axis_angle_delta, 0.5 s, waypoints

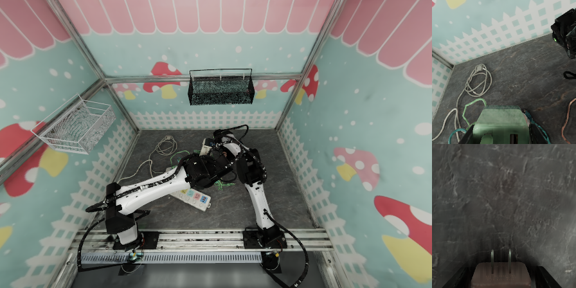R 460 -171 15, 11 -29 -95, -90 -44 3, 57. L 306 5 272, 87 27 -42, 5 -89 -45, 40. Camera -58 -76 795, 63 0 -77, -1 -100 0

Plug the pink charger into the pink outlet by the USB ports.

right position: 0.3 0.1 0.5; rotation: 0.68 -0.73 -0.06 1.0; gripper: 5.8
left position: 0.0 0.0 0.0; rotation: 0.79 -0.56 0.26 0.1; gripper: 0.0
